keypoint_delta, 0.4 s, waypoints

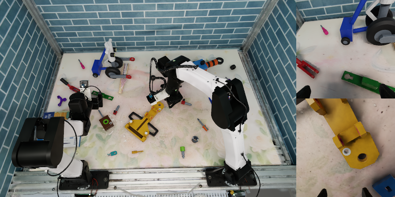R 88 765 432, -9 99 -11, -38 7 92, 44. L -297 753 482, -9 40 91, 99 11 5, 92. Camera 833, -1 86 51, 100 1 0

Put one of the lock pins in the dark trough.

R577490510480505525547498524
